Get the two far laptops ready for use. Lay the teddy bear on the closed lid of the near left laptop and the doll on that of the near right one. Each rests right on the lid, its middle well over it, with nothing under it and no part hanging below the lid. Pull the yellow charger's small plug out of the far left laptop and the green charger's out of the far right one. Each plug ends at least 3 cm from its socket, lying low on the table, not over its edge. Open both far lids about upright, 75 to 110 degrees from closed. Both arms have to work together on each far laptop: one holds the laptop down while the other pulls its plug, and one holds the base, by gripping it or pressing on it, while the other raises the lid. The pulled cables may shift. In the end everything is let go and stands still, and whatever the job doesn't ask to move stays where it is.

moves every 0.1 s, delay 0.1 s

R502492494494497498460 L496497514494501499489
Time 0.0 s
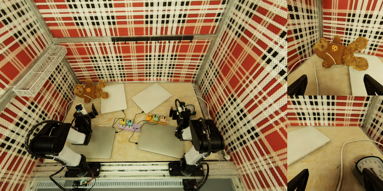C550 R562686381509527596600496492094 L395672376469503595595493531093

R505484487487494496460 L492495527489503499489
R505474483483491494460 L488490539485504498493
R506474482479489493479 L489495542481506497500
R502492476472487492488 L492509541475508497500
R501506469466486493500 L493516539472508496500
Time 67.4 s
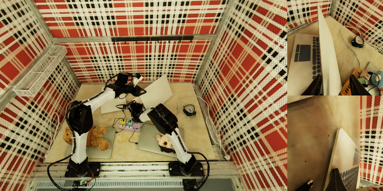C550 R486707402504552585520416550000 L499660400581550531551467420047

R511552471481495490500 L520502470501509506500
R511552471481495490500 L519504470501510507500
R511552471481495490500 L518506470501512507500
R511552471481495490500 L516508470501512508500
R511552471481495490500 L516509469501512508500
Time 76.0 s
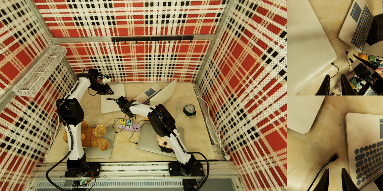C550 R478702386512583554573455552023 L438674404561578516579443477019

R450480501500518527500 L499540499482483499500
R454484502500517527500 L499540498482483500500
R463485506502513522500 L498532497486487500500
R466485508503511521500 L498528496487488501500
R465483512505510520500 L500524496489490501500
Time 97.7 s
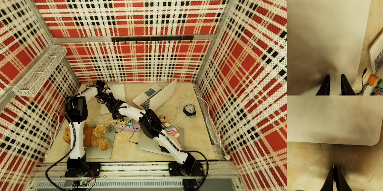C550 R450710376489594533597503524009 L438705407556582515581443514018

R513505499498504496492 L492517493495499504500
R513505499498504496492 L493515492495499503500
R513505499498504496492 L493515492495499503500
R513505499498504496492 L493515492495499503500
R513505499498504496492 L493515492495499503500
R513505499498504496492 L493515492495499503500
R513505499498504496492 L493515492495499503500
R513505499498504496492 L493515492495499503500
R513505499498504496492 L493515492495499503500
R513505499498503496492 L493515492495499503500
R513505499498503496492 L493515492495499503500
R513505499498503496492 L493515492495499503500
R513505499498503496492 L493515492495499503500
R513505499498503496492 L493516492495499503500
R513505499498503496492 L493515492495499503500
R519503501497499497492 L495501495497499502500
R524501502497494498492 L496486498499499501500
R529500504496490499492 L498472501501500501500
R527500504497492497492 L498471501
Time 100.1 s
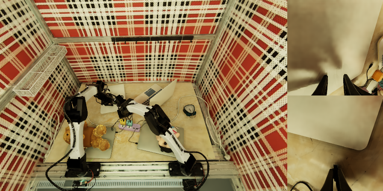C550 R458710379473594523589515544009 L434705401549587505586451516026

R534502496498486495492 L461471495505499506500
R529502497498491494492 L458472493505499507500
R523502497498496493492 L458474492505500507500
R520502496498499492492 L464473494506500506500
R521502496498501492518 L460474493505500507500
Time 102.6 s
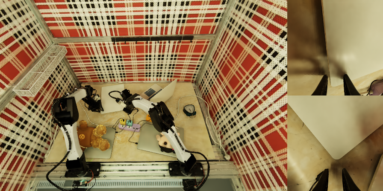C550 R465706389474592529542484589025 L411708387534594499593467516026

R471474524514488509500 L492500514507498500500
R472476522513489509500 L492500514506498500500
R473476519511491509500 L492501514506498500500
R474475516509494509500 L492501514506498501500
R475475514508496510500 L491502513506497501500
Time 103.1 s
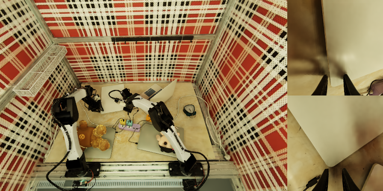C550 R463706393471590533532477592025 L411708387534594499593467516026

R476475512507497510500 L491503513505497501500
R477476511507497510500 L491503513505497501500
R477476511506497510500 L491503513505497501500
R479478510506498509500 L491503513505497501500
R484484507504498507500 L491503513505497501500
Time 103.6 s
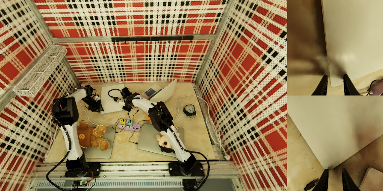C550 R460703396467588535531475592025 L411708387534594499593467516026

R492493502502499504500 L491503513505497501500
R498499500 L491503513505497501500
L491503513505497501500
R501501498 L491503513505497501500
R502502498 L491503513505497501500
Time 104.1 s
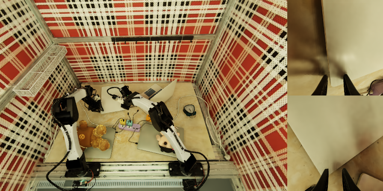C550 R457700397462584538532474591025 L411708387534594499593467516026

R502502498 L490503513505497501500
R502502498 L490503513505497501500
R502501498 L491503513505497501500
L491503513505497501500
L491503513505497501500
L491503513505497501500
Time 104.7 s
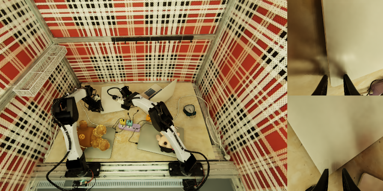C550 R457701397462585537531474591025 L411708387534594499593467516026

R500498500 L491503513505497501500
R500498500 L491503513505497501500
R500502499500501500474 L492503513505497501500
R500506498500501500474 L493503512505497501500
R500509498500501500490 L494503512506497500492
R499509500 L494502511506497500492
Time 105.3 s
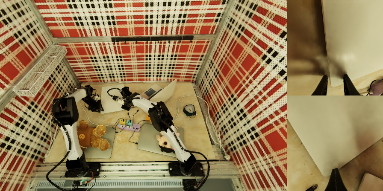C550 R458703396463586536531475592000 L411708388534594499593466516025

R497507502 L495502511506497501492
R497508502 L496503510505498501494
R497509502 L496502510505498501494
R497510501 L497502510504498501494
R498509501 L499501510505498500504
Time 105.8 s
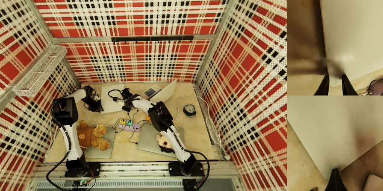C550 R458705396463585537531474591000 L411708388535594501592465516021

R499511500500501499500 L502500511505498499500
R501513498 L504499512505498498500
R501514497498501498500 L506498512505499497500
R501514497498501498500 L506498512505499498500
R502514497498501497500 L506498512505499498500
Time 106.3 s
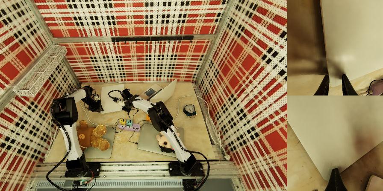C550 R458706396463585537531474591000 L411708388535594501592465516021

R503517496497501497500 L506498512505499498500
R502516496497501497500 L506498512505499498500
R502517496497501497500 L505498512505499498500
R502516496497501497500 L506498512505499498500
R502516495497501497500 L506498512505499498500
R502516495497501497500 L506498512505499498500
R502516496497501497500 L506498512505499498500
R502516496497501497500 L505498512505499498500
R502515496497501497500 L506498512505499498500
R503515495497500497500 L506498512505499498500
R504515494496500497500 L505498512505499498500
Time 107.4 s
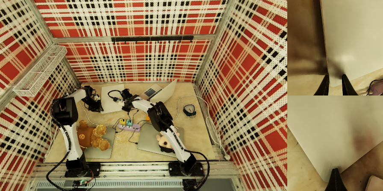C550 R458706397463585538532473591000 L411708388535594501592465516021

R504515494496500497500 L506498512505499498500
R504515494496500497500 L506498512505499498500
R504515493496499497500 L506498512505499498500
R505514493496499497500 L506498512505499498500
R505515493496499497500 L505498512505499498500
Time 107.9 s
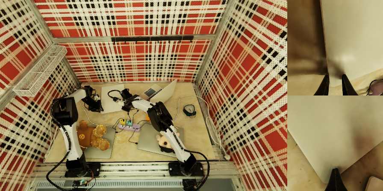C550 R458706397463585538533473591000 L411708388535594501592465516021

R505514493496499497500 L497498511505498500500
R505515493496499497500 L488498510504497502500
R505515493496499497500 L489498510504497502500
R505515493496499497500 L488498510504497502500
R505514493496499497500 L485498510504497502500
R505515493496499497500 L485499510504497502500
R505515493496499497500 L487500510504498502500
R505514493496499497500 L489502510505498502500
R505514493496499497500 L490503510505498502500
R505514493496499497500 L493504510504498502500
R505515493496499497500 L495504510504498502500
R505515492496499497500 L497504511504498502500
R505514493496499497500 L499504511504498502500
R505515493496499497500 L502502511504499501500
R505514493496499497500 L504501511504499499500
R505515493496499497500 L506499512505499498500
R505515493496499497500 L509498513505500497500
R505514493496499497500 L508499513505500498500
R505515493496499497500 L508499513505499498500
R505515493496499497500 L508499513505499498500
R505515493496499497500 L508499513505500498500
R505514493496499497500 L508499513505500498500
R505515493496499497500 L508499513505500498500
R505514493496499497500 L508499512505500498500
R505514493496499497500 L508499513505500498500
R505515493496499497500 L508499513505500498500
R505515493496499497500 L508499513505500498500
R505514493496499497500 L508499513505500498500
R505515492496499497500 L508499513505500498500
R505515493496499497500 L508499513505500498500
R506526485494499495500 L514497514506500496500
R508536477491498494500 L521495516507501494500
R508544472489498493500 L525492517508501492500
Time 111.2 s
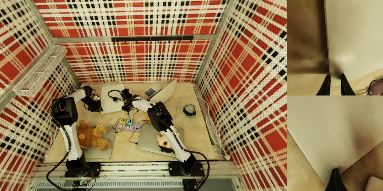C550 R457706397463585539533473591000 L410708388535594501592465517017

R509552467486497492500 L529489519508502490500
R507553466486496492500 L530486520509502490500
R506553465485495492500 L531483522510502489500
R506553465485495492500 L531480522511502488500
R506553465485495492500 L531477523511502488500
R506553465485495492500 L532475522511502487500
R506553465485495492500 L531472522511502486500
R506553464485495492500 L531470522511502486500
R506553464485495492500 L531467521511502485500
R506553464485495492500 L531465521511502484500
R506553464485495492500 L531462521511502484500
R506553464485495492500 L531460522512502483500
R506552464485495492500 L531458522512502483500
R506552464485495492500 L530456522512502482500
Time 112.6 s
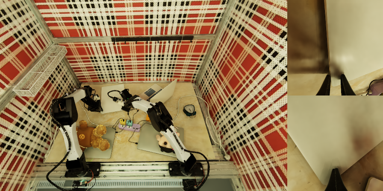C550 R457706397463584540534472590000 L410708388535594501592465517017

R506552464485495492500 L530453522512502482500
R506552464485495492500 L530452521512502481500
R506552464485495492500 L530451521512502481500
R506552464485495492500 L531451521513502480500
R505552464485495492500 L531450521513501479500
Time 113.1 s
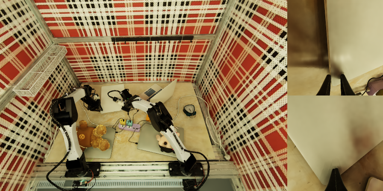C550 R457706397463584540534472590000 L411706388536593500592465517017

R505551464485495492500 L531449521513501479500
R505551464485495492500 L531447521513501478500
R505551464485495492500 L532445520513501478500
R505551464485495493500 L532445520513501478500
R505551463485494493500 L532445520513501478500
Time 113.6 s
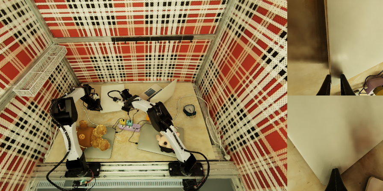C550 R457706397463584540534472590000 L411704388537593500591463518017

R505551463485494493500 L533444520514501478500
R505550463485494493500 L533444520514501477500
R504550463485494493500 L533443520514501477500
R504550463485494493500 L534441520514501477500
R504550463485494493500 L534441520514501477500
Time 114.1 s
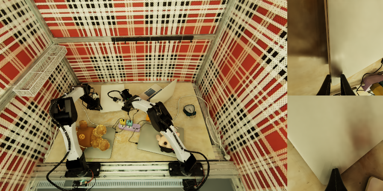C550 R457707397463584540534472590000 L411702388539592500590461518017

R504550463485494493500 L534441520514501477500
R504550463485494493500 L534441519514501477500
R504549463485494493500 L535441519515501477500
R503549463485494493500 L535441519515501477500
R503549463485494493500 L535440519515501477500
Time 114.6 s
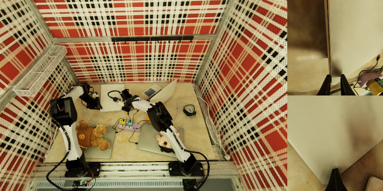C550 R458707397464584540534472590000 L411699388542591499589459518016

R503549463485494493500 L535440519515501477500
R503549463485494493500 L536439519515501477500
R503548463485494494500 L536439519515501477500
R503548463485494494500 L536440519515501477500
R503548463485494494500 L536439519515501477500
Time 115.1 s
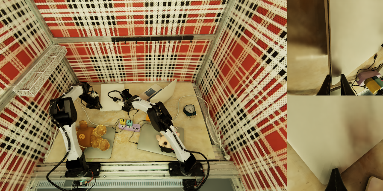C550 R458707397464584540534472590000 L412698388543590499589458519016

R503548462485494494500 L534441519515501478500
R503548462485494494500 L533443518515500478500
R502542466487494495500 L529447518514500480500
R502535470488495496500 L527450518514500481500
R501529474490495496500 L524453517514500483500
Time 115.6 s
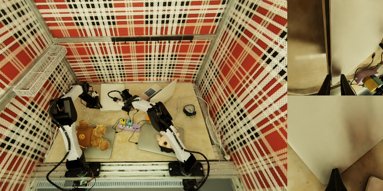C550 R458707398464584540534472590000 L412697388544590499588457519016

R501525476491496497500 L521455517513500484500
R501522478492496497500 L519457517513499485500
R501519479492496498500 L518458517513499486500
R501519479492496498500 L518458516513499486500
R501516481493496498500 L515461516513499487500
R501514482494497498500 L513463516512499488500
R501511484494497499500 L511465516512499489500
R501509485495497499500 L509467515512499490500
R501508486495497499500 L509468515512498490500
R501509486495497499500 L509467515512498490500
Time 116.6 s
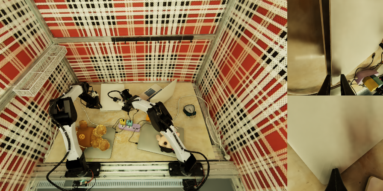C550 R458707397464584540534471590000 L412697388544590499588457519016

R501509485495497499500 L510467515512498490500
R501510485495497499500 L510465515511499490500
R502511486495497499500 L511464515511499490500
R502512486495497499500 L512464515512499490500
R502513486495497498500 L512465515511499490500
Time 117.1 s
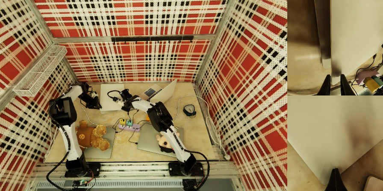C550 R457706397463583541534471590000 L411697388544590500588457519016

R503513486494497498500 L512467515511499491500
R502513486494497498500 L511474514509499491500
R502513486494497498500 L509485512507499493500
R502514486494497498500 L503499504501500497500
R503513486494497498500 L497513495495499501500
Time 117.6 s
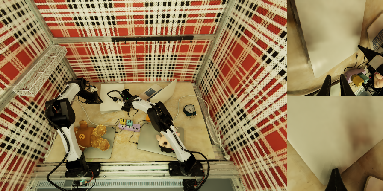C550 R457706397463583541534471589000 L415685393553584513583445512016

R502511487495498498500 L494517493493499503500
R502510488495498499500 L494518493494499504514
R502510488495498499500 L494517493494500504500
R502510488495498498500 L494516493494500504494
R502510487495498498500 L495514494495500503486
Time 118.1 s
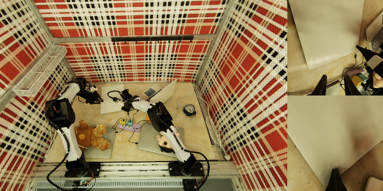C550 R457706397463583541534471589000 L415685393553584512583445513026

R502510487495498498500 L497509496497500502492
R502510488495498498500 L498503497
R502510488495498498500
R502510487495498498500
R502510488495498498500 L500498500
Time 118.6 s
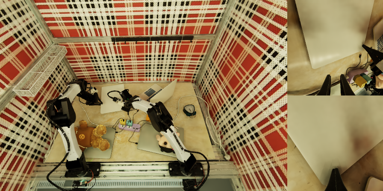C550 R457706397463583541534471589000 L414689392551585508584448515016

R502510488495498498500 L500498500
R502510488495498498500 L500498500
R502510488495498498500 L500498501
R502510488495498498500 L501497501
R502510487495498498500 L501497501
R502510488495498498500 L500497501
R502510488495498498500 L500498501
R502510488495498498500 L498502501500500505513
R502510488495498498500 L496507501499500510513
R502510488495498498500 L492511501498499515507
R502510488495498498500 L492514501497499518500
R502510488495498498500 L491515502497499520500
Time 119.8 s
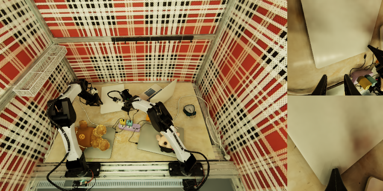C550 R457706397463583541534471589000 L413691391542590506589457515028

R502510488495498498500 L489517503498498521500
R502510488495498498500 L487518504498498521500
R502510488495498498500 L486519504498497521500
R502510488495498498500 L488520503498497516500
R502510488495498498500 L491522503498497510500
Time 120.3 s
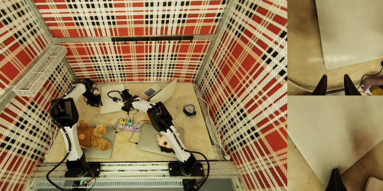C550 R457706397463583541534471589000 L411694391523597504596476515028

R502510488495498498500 L493523503498497506500
R502510488495498498500 L495523503499498504500
R502510488495498498500 L497522503499498503500
R502510487495498498500 L498521503
R502510488495498498500 L498521504
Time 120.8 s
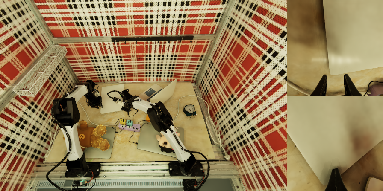C550 R457706397463583541534471589000 L410700391518598503597481516028

R502510488495498498500 L498521503
R502510488495498498500 L499520503
R502510488495498498500 L499519503
R502510488495498498500 L499517503
R502510488495498498500 L499516503
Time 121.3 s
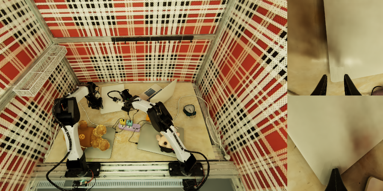C550 R457706397463583541534471589000 L410704391518598503597482516028

R502510487495498498500 L499515502
R502510488495498498500 L499514502
R502510488495498498500 L500514501
R502510488495498498500 L501513501
R502510488495498498500 L503512501
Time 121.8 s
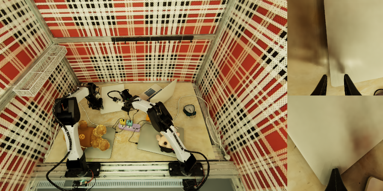C550 R457706397463583541534471589000 L410706391518598503597482516028

R502510488495498498500 L506511501
R502510488495498498500 L507510502
R502510487495498498500 L508509502499499500500
R502510487495498498500 L507508502
R502510488495498498500 L507507503500499499500
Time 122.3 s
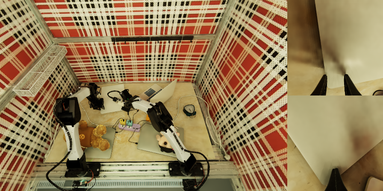C550 R457706397463583541534471589000 L412706391518598503597482516028

R502510488495498498500 L508506504500499498500
R502510488495498498500 L510505505501500497500
R502510488495498498500 L509505505
R502510488495498498500 L507505505
R502510488495498498500 L506505504
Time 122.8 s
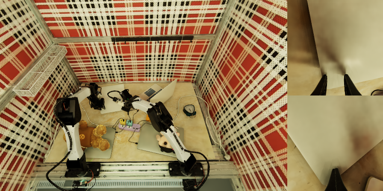C550 R457706397463583541534471589000 L413706392520598504597480515028

R502510487495498498500 L505506504
R502510488495498498500 L504505504
R502510488495498498500 L504505504
R502510488495498498500 L504505503
R502510487495498498500 L503504503
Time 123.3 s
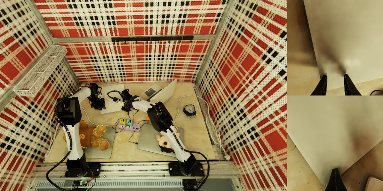C550 R457706397463583541534471589000 L414707392520598504597480515028

R502510488495498498500 L503504502
R502510488495498498500 L503504501
R502510488495498498500 L502504500
R502510488495498498500 L502504500
R502510488495498498500 L502504500
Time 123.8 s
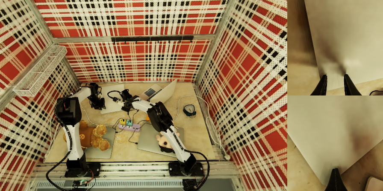C550 R457706397463583541534471589000 L414706392520598504596479516028

R502510488495498498500 L502504500
R502510488495498498500 L502504500
R502510488495498498500 L502504500
R502510488495498498500 L502504500
R502510487495498498500 L502504500
R502510488495498498500 L502504500
R502510488495498498500 L497501499499500502500
R502510488495498498500 L492499498498499505500
R502510487495498498500 L488499498498499505500
R502510488495498498500 L483499497499499504500
R502510488495498498500 L480499496499499504500
R502510488495498498500 L477500495499499504500
R502510488495498498500 L479502495499500504500
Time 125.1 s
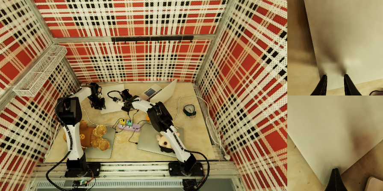C550 R457706397463583541534471589000 L414707392520598503597480516028

R502510488495498498500 L478504495499499504500
R502510488495498498500 L479505495499499504500
R502510488495498498500 L481507494499499504500
R502510487495498498500 L482508494499499504500
R502510488495498498500 L483509494498499504500
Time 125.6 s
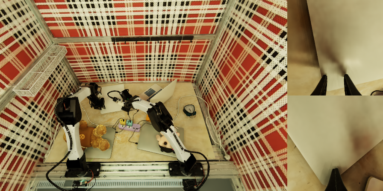C550 R457706397463583541534471589000 L413707392520598503597480516028

R502510488495498498500 L483509493498499504500
R502510488495498498500 L483510492497499504500
R502510487495498498500 L485510492497499504500
R502510488495498498500 L487510493497499504500
R502510488495498498500 L490510493497499504500
R502510488495498498500 L493510494497499504500
R502510488495498498500 L494509494497499504500
R502510488495498498500 L495509495498498503500
R502510488495498498500 L498508496498499502500
R502510487495498498500 L500507497
R502510488495498498500 L499508496
R502510488495498498500 L502506498499501501500
R502510488495498498500 L504505498500501499500
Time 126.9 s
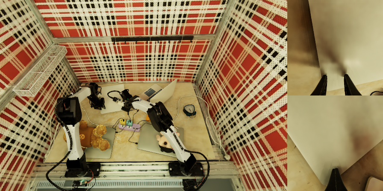C550 R457706397463583541534471589000 L413707392519598503597480517028

R502510488495498498500 L505504499
R502510488495498498500 L505505498
R502510488495498498500 L504505499
R502510488495498498500 L504505499
R502510488495498498500 L504505498
R502510488495498498500 L504505498
R502510488495498498500 L504505498
R502510488495498498500 L504505499
R502510488495498498500 L504505499
R502510488495498498500 L504505499
R502510488495498498500 L504505499
R502510488495498498500 L504505498
R502510488495498498500 L504505499
R502510488495498498500 L504505499
R502510488495498498500 L501499498499501502500
R502510488495498498500 L497494497499500504500
R502510488495498498500 L491493496499500504500
R502510488495498498500 L484492495499499503500
R502510488495498498500 L478492495499499503500
R502510488495498498500 L475493494499499503500
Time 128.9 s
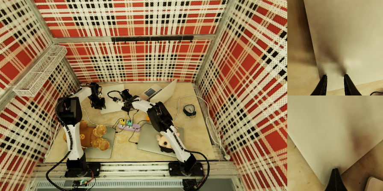C550 R457706397463583541534471589000 L414707393519598503597481516028

R502510488495498498500 L477493494499499503500
R502510488495498498500 L478494494499499503500
R502510487495498498500 L480495494499499503500
R502510488495498498500 L483496494499500503500
R502510488495498498500 L484497494499500503500
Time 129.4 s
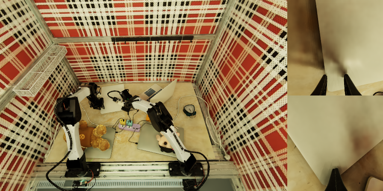C550 R457706397463583541534471589000 L411707393519598503597481516028

R502510488495498498500 L485498494499499503500
R502510488495498498500 L485500494499499503500
R502510488495498498500 L486502494499499503500
R502510488495498498500 L486503494499499503500
R502510488495498498500 L486505492498499503500
R502510488495498498500 L486506492498499503500
R502510488495498498500 L486507492498499503500
R502510488495498498500 L486508491497499503500
R502510488495498498500 L487508491497499503500
R502510488495498498500 L487508491497499503500
R502510487495498498500 L486508491497499503500
R502510488495498498500 L486508491497499503500
R502510488495498498500 L486508491497499503500
R502510488495498498500 L487508491497499503500
R502510488495498498500 L486508491497499503500
R502510488495498498500 L486508491497499503500
R502510488495498498500 L486508491497499503500
R502510488495498498500 L486508491497499503500
R502510488495498498500 L486508491497499503500
R502510488495498498500 L486508491497499503500
R502510488495498498500 L487508491497499503500
R502510488495498498500 L484506493498499503505
R502510488495498498500 L481504494498499503505
R502510488495498498500 L480504494498499503500
